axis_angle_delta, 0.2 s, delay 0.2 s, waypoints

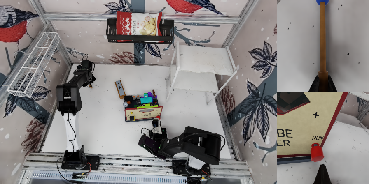R 231 -137 56, 94 -18 -28, -10 -95 28, 0. L 550 389 25, 39 34 -86, 64 -77 -1, 13. Camera -108 -19 932, 54 2 -84, 4 -100 0

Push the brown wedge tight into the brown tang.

right position: 0.0 0.0 0.0; rotation: -0.40 -0.90 0.15 0.1
left position: 0.0 0.0 1.5; rotation: -0.44 -0.89 -0.06 0.7; gripper: 0.0
